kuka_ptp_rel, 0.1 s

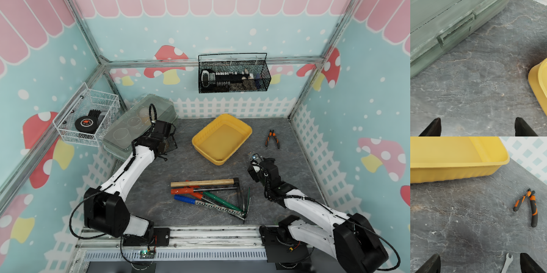R joints 26 61 21 6 21 -18, 308 -226 112, 85 0 -52, 27 -85 45, 71. L joints -17 83 71 -44 -15 -33, 369 240 191, 58 9 -81, 34 -93 14, 68. Camera -122 42 882, 62 0 -78, -1 -100 0

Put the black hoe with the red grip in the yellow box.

R: PTP_REL {A1 2.00, A2 0.09, A3 0.73, A4 -1.43, A5 0.31, A6 -0.50}
R: GRIP(66.7)
L: PTP_REL {A1 0.21, A2 0.57, A3 1.61, A4 -2.36, A5 0.71, A6 -1.54}
L: GRIP(63.8)
